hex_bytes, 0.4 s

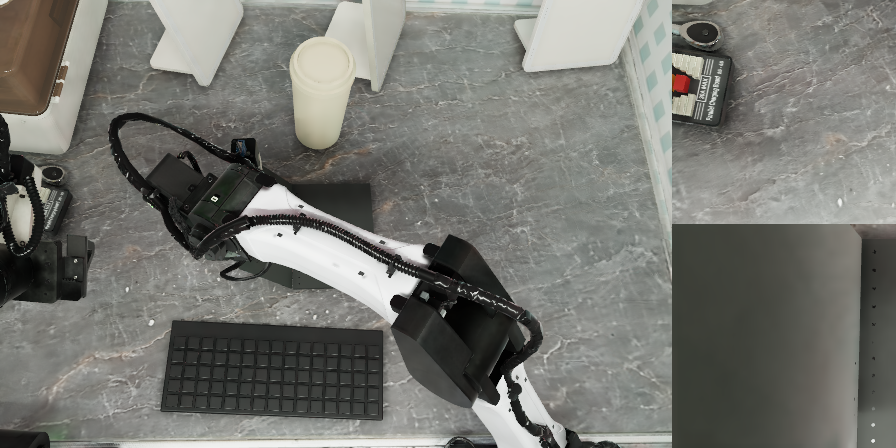R -51 790 306, 11 94 33, 99 -12 3, 52. L -288 695 245, 4 83 55, 100 -1 -7, 91. Camera 851, 6 92 38, 100 -7 0

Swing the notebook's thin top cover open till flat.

76F80892F8017F9805230800800800800800800035
